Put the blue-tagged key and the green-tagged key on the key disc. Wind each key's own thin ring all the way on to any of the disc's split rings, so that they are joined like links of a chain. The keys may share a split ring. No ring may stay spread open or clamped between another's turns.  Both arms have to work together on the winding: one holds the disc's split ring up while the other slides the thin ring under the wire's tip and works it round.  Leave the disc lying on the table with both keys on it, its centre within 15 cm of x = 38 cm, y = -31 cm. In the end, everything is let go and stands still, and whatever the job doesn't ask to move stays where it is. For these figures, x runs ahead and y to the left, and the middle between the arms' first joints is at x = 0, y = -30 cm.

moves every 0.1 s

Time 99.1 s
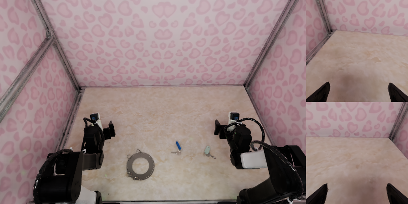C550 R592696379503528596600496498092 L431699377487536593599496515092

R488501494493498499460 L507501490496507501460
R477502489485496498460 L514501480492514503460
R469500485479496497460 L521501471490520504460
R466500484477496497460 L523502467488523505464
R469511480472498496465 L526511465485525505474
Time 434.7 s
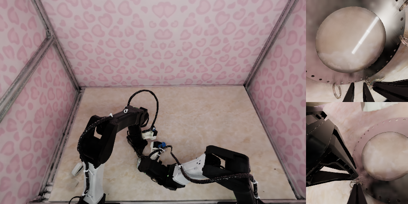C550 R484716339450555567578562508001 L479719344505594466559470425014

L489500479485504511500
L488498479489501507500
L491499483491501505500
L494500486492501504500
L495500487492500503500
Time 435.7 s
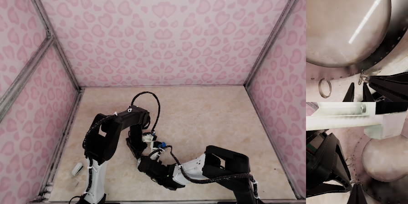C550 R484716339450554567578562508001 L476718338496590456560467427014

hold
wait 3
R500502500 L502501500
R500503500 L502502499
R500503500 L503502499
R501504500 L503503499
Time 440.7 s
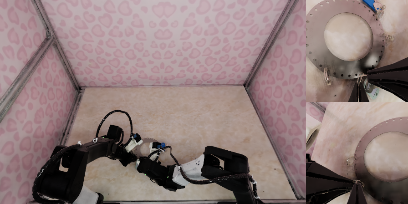C550 R483715338447553566576564510001 L476721337557582509560466427003

R506504504500502497499 L504500506514491481500
R506504504500502497499 L503500506514491481500
R506504504500502497499 L503500507514491481500
R505504503 L503499506510494487500
R505503503 L502499506506496493500
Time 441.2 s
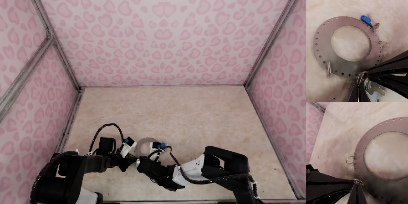C550 R483715338448553567577563510001 L477722337571565528560466428003

R504503503 L502499505502498496500
R504503502 L501499504
R503503501 L501499503
R503503501 L501499502
R502503500
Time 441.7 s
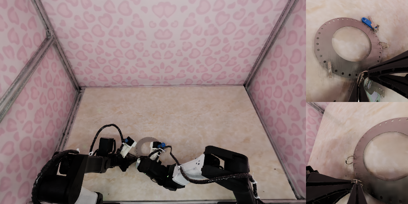C550 R484715339449553568577563509001 L477722338572564529560465428003

R502503500
R502503500
R501503499
R501503499
R502503499 L500499500501500499500
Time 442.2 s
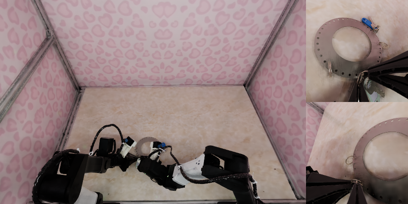C550 R484715339449553568578562509001 L477722338572563529560465428003

R503502498 L500499500502499498500
R504503498 L500499500503499497500
R505503498 L500499501503499496500
R505503498 L500499501502499497500
R505503498
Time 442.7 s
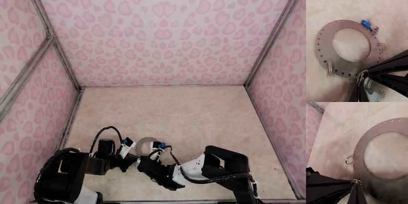C550 R484715339449553568578562509001 L477722338573560532560465428003

R505503498
R505503498
R505503498
R504503499 L499499502
R504503500 L499499502
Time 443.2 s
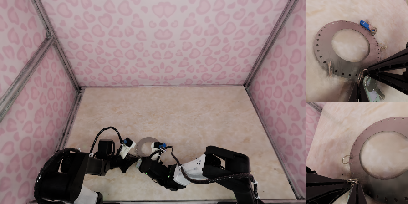C550 R485716339450555567578561509001 L478722338575559531559463428003

L498500502
L498500502
L498500502
L498500502
L498500502
L498500502
L498500502
L498500502
L498500502
L499500502
L499500502
L499500502
L499500502
L499500502
L499500502
L499500502
hold
R498499500
R496500500
R496500500
R496499500
R496499500 L500500501500500500514
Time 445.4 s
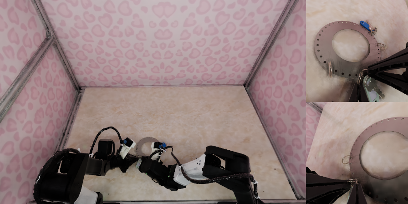C550 R485716339450554567578561509001 L477722338574559532560464428005

R496499500 L500499501500500500512
R495499500 L500498501495503505507
R491496497500498503499 L501498499490506511500
R489496496500498503499 L502498497486509515500
R490496496500498503499 L502500491483511517500
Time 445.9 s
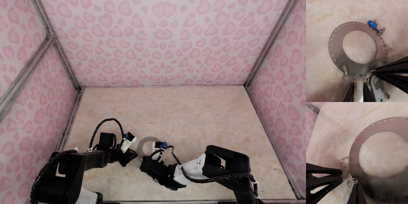C550 R487717340452555568580560507001 L476719343567569528562469428015

R490496497500498503499 L502506483479512518500
R492496499500498503499 L501509479477511519500
R493496498500498503499 L501511478476511520500
R494496498500498503499 L500510478476511520500
R494496498500498503499 L499508480477511520500
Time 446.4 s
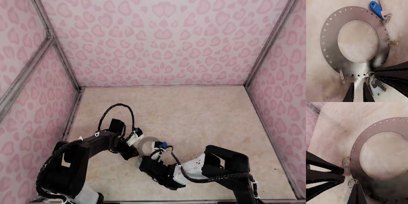C550 R486717340451555568579561508001 L476719343550587506562470427015

R495497498 L499506480477511519500
R496498498 L499505480477511519500
R498499499 L499505480477510520500
L499504480477510520500
L498503480477510520500
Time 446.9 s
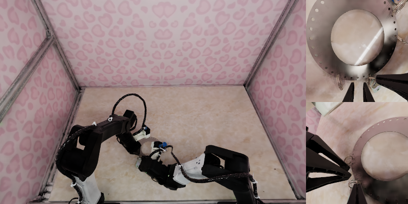C550 R485716340450554567578562508001 L477719344527595484561471426015

L498502479477510520500
L497502479477509521500
L497501479476509521500
L497500479476509522500
L496500478480506516500
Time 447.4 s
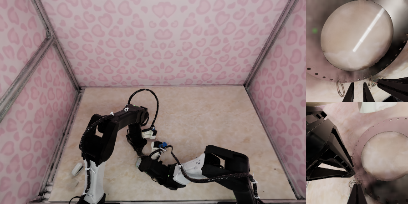C550 R485716340449554567578562508001 L478719345501594465559471424015

L495498477485503511500
L494497477488501507500
L497498481490500504500
L500499484492499503500
L501500486492499502500
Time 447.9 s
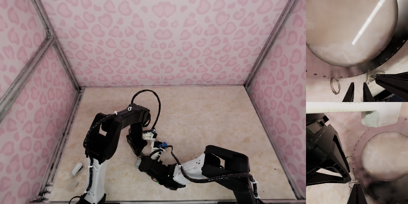C550 R485716340449554567578562509001 L476718342494591459559470425015

L502500488493499501500
L503501491495499500500
L503501494497499499500
L503500496
L502500497
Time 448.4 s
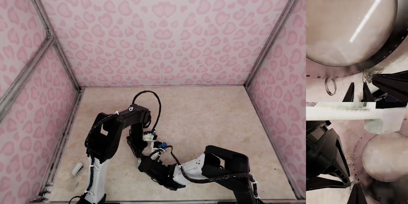C550 R485716339449554567578562509001 L476718340493589455560468427014

L502500498
L502500498
L501501498
hold
hold
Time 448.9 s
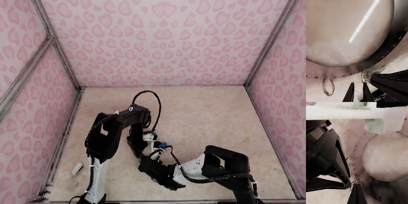C550 R485716339449554567578562509001 L476718340494589455560467427014

hold
hold
hold
hold
hold
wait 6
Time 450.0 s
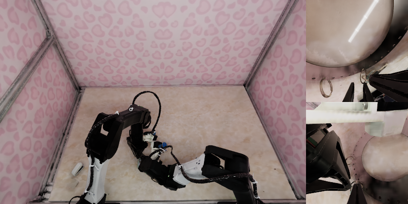C550 R485716339449554567578562509001 L476718339494589454560466427014

hold
R501501499 L500498502
R501501499 L499496503
R502502498 L500495502
R502502498 L501494500
R502502499 L502494499
R501501499 L503493498
L504494497
L504494496
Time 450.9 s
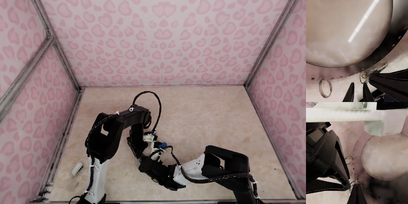C550 R485716339449554567578562509001 L477719339494589454560467427014

L504495496
L504496496
L504497496
L505499496
L505499496
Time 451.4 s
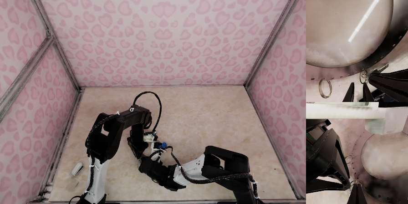C550 R485717338449554567578562509001 L477719339493588454561467428014

L505500497
L505500497
L505500497
L505500497
L505500497
L505500497
L505500498
L505500498
L505500498
L503500500
L501500501
L501497502
L501495503
L500493503
L500490504
L500491504
L500491504
L500491504
L500491504
L500491504
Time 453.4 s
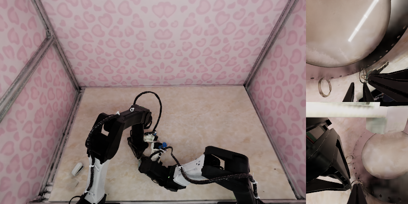C550 R485716338449554567578562509001 L477718338493588453560466428014

L500493504
L499495504
L499497504
L499498503
L499498503
L499498502
L499498502
L499499502
L499499502
L499499502
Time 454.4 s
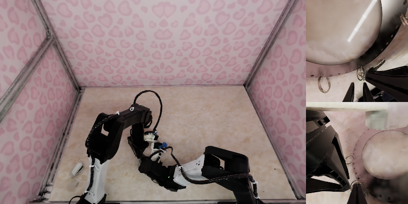C550 R485716338449553567578562509001 L477717339494588453559466427014

L499499502
hold
hold
hold
hold
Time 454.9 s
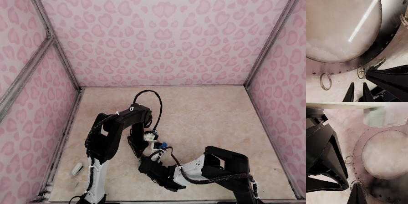C550 R485716338449553567578562509001 L477716339493589454559466427014

R501501499 L501500500
R502501498 L502500499
R502501498 L503499498
R503501498 L503499497
R503501498 L503499497
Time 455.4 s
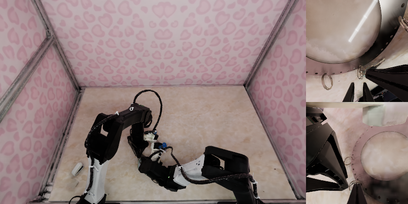C550 R485716338449554567578562509001 L477716339494589454559467427014

R503501498 L502500497
R503501498 L502501497
R504501499 L502501497
R504501499 L501501497
R503500499 L501501497
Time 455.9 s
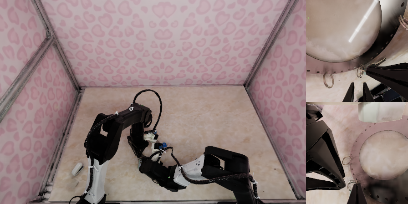C550 R485717338450554567578562509001 L477716339494589455560467427014

L501501497
R501498500 L502501498
R500498500 L502500499
R500498500
R500498500
R500498500
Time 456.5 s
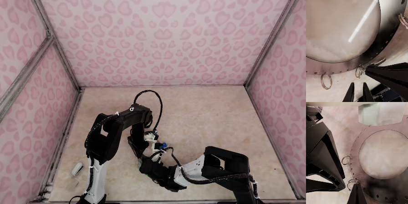C550 R486717338449554567578562509001 L478716338494589454560467427014

hold
R499498500
R499498500
R499498500
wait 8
L500502500
L501504499
L502505499
L502507499
L502508498
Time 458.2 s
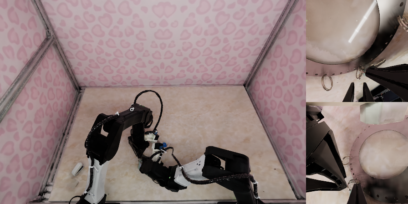C550 R486717338449554567578562509001 L478716339494589455559467427014

L502509498
L501508498
L501507498
L500507497
L500507497
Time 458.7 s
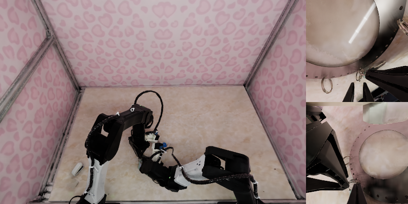C550 R486717338449554567578562509001 L479717339495589456559467427014

L499507497
L499506497
L499506498
L500505498
L500504499
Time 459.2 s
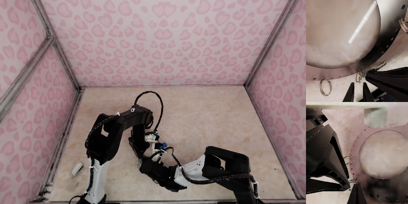C550 R486717338449554567578562509001 L479718338494589455559467427014

L500504499
L499503499
hold
hold
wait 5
L500499500500500500495
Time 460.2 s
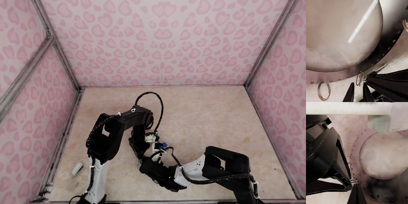C550 R486717338449554567578562509001 L479718338494589454560467427013

L500500500500500500495
L500500500500500500494
L500500500500500500495
L500499500500500500495
hold
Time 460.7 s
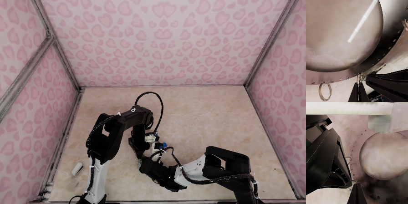C550 R486716338449554567578562509001 L479718338494588454560466427002

hold
L501502502
L501502501
L501502501
L501502501501500500505
L501502501
L501502501
L501502501
L501502501
L501502501
L501502501
L501502501
L500502501504498495500
L500502501508496491500
R501501500 L500502500511495487500
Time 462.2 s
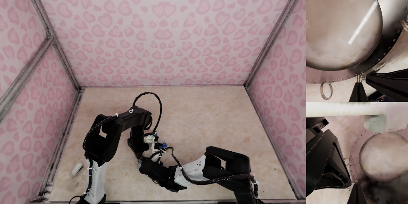C550 R485716337449554567578562509001 L478718337498591458560467427002

L502502501511494485500
R502500501 L504501502512494484500
R502500501 L504501502512494484500
R503501501 L504501503513494484500
R503501500 L504501504513494484500
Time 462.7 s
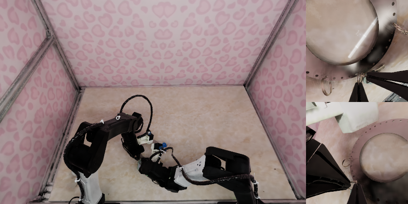C550 R485716337448554567577563510001 L477719336518594472561467428002

R503501500 L504501504513494484500
R503500500 L504500504513494484500
R503500500 L504500503513495484500
R503500499 L504499503512495484500
R503500499 L504499503512494484500
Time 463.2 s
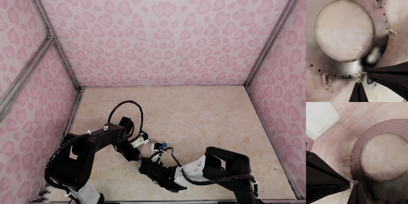C550 R485716337448553567577563510001 L477720336538592489561466428002

R503500499 L504499502512494484500
R503500498 L504499502513494484500
R503500498 L504498502513494484500
R502500498 L504498502509497489500
R502500497 L503497502505499494500
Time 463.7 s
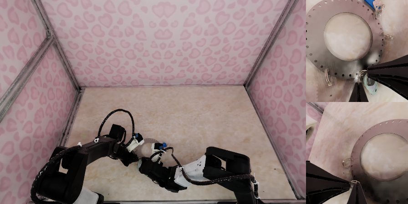C550 R485716338449553568578562509001 L477720336554584506561466428002

R502501497 L503497501502500497500
R501501497 L502497500
R500501498 L501497500
R500501498 L501497500
R500501498 L500497500
R500501498 L500497500
L500497500
L500497500
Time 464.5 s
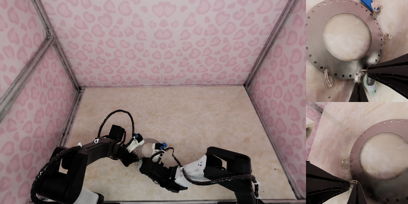C550 R486716337449554567578562509001 L478720336555583506560465428002

L500497501
L501498501
L501498501
L501498501
L500498502
L501498502
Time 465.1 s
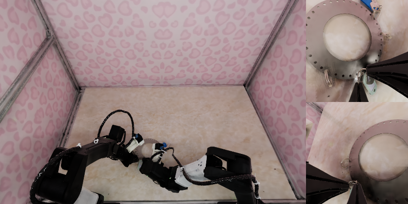C550 R486716337449554567578562509001 L478720335555583506560465428002

L501499502
L501499502
L501499502
L501499502
L501499502
L501499502
L501499502
L501499502
L500499502
L500499502500500500514
L501498502500500500514
L501499501497502504509
L499500500493504509500
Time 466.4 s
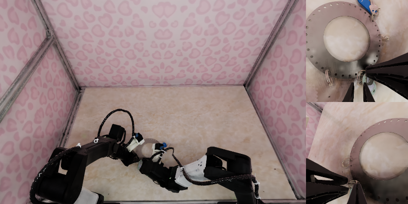C550 R486716337449554567578562509001 L479719336555583506560465428015

L498503497490506513500
L494510492487507517500
L490514486485507520500
L488514485484507521500
L488512486488505517500
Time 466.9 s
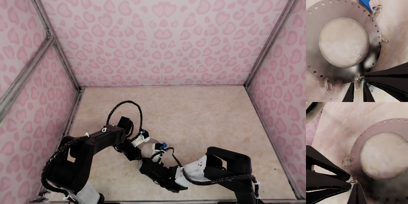C550 R486716337449554567578562509001 L480718338543590492559465427015

L488511487491504513500
L487510488494502509500
L489509490495502507500
L491508493497502506500
L492508494497502506500
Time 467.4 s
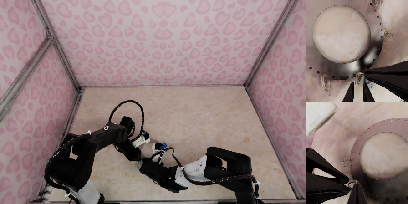C550 R486716337449554567578562509001 L479719336538592487560465428015

L494507496498502505500
L496505497499501503500
L498502499
hold
hold
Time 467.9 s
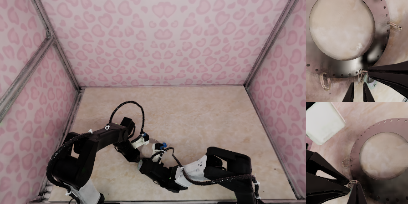C550 R486716337449554567578562509001 L477720335534593486560466428015

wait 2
L501499500497501503500
L502499500495503506500
L503499501493504508500
L501500500492504509500
L498501497491503510500
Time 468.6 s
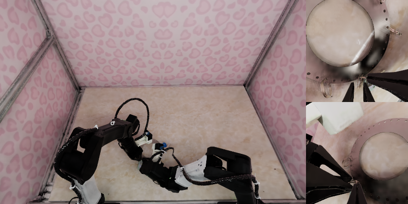C550 R486716337449554567578562509001 L479720337528594480559467427015

L497501495490504511500
L497501494493502509500
L496500494495501506500
L495500494496500504500
L496500496497499502500
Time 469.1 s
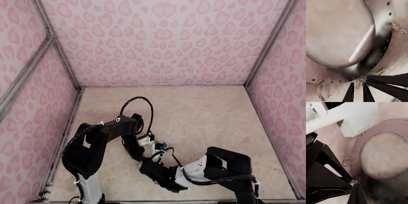C550 R486716337449554567578562509001 L479720336520594473559467426015

L497500498
L498500498
L498500499
hold
hold
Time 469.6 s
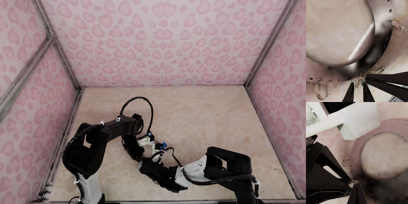C550 R486716337449554567578562509001 L479720335519594472559466427015

hold
hold
L499500501
L497500502
L498500502
L498500501
L498500501
L498500501
L498500501
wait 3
